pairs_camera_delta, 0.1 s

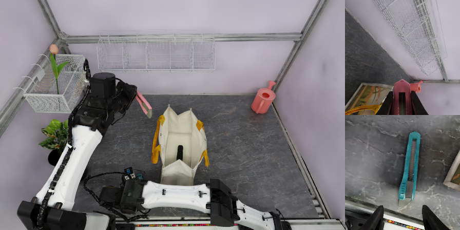R -136 329 754, -10 36 93, 94 -27 20, 53. L -149 -91 715, 26 -42 87, 52 -70 -49, 24. Camera 866, 0 -63 -77

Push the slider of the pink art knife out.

R: position x=+23 y=-56 z=-107 rotation rx=+6.0 ry=-15.2 rz=-4.0 grip=+1 | L: position x=+0 y=+0 z=+0 rotation rx=+0.0 ry=+0.0 rz=+0.1 grip=-24
